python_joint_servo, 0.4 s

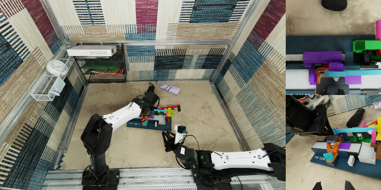R joints 79 58 19 16 51 43, 181 -57 168, 87 43 -26, 30 -86 -42, 29. L joints -43 104 81 -41 -15 -30, 356 45 121, 47 -8 -88, -14 -99 2, 13. Camera -109 69 863, 63 0 -78, -2 -100 -1
right.servo_j([1.380, 1.014, 0.339, 0.278, 0.884, 0.755])
right.gripper.move(0.029)
left.servo_j([-0.743, 1.817, 1.421, -0.722, -0.265, -0.529])
left.gripper.move(0.013)

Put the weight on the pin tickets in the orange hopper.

left.servo_j([-0.737, 1.824, 1.419, -0.714, -0.289, -0.524])
left.gripper.move(0.007)
